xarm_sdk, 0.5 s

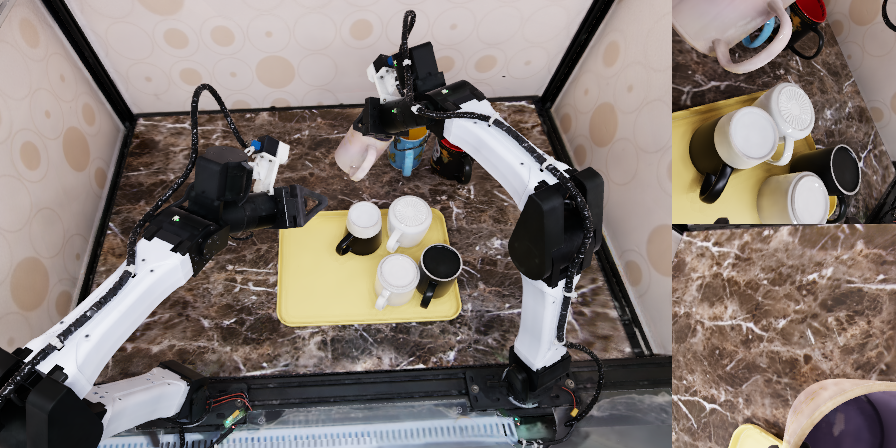R 480 -35 217, 47 58 -66, 31 -81 -50, 8. L 286 66 237, 42 -76 -50, -41 -65 65, 49. Camera -111 33 837, 51 -1 -86, -5 -100 -2
right.set_servo_cartesian([480.3, -35.0, 216.9, -143.2, -33.9, -2.0])
right.set_gripper_position(70)
left.set_servo_cartesian([285.8, 66.1, 236.6, 127.5, -35.5, 5.0])
left.set_gripper_position(446)

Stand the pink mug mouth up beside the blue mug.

right.set_servo_cartesian([511.2, -18.6, 192.9, -176.6, -39.0, 23.2])
right.set_gripper_position(0)
left.set_servo_cartesian([272.5, 51.5, 162.5, 172.2, -35.9, -41.0])
left.set_gripper_position(453)
